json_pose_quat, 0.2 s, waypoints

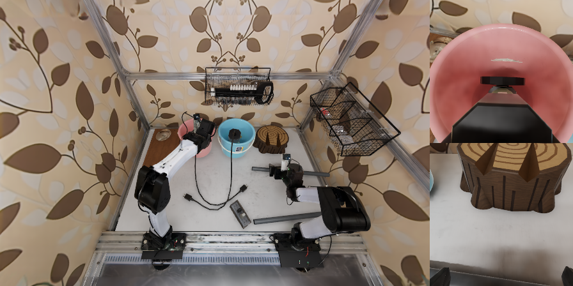R 371 -298 74, 89 2 -46, 3 -100 1, 93. L 469 158 232, 77 21 -61, 26 -97 -1, 62. Camera -126 64 888, 63 1 -77, 0 -100 -1
{"right": {"position": [0.371, -0.298, 0.074], "rotation": [0.002, -0.853, -0.014, -0.522], "gripper": 0.093}, "left": {"position": [0.469, 0.158, 0.232], "rotation": [0.062, -0.889, -0.115, -0.438], "gripper": 0.062}}

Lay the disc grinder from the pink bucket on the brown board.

{"left": {"position": [0.474, 0.158, 0.274], "rotation": [0.061, -0.890, -0.117, -0.437], "gripper": 0.022}}
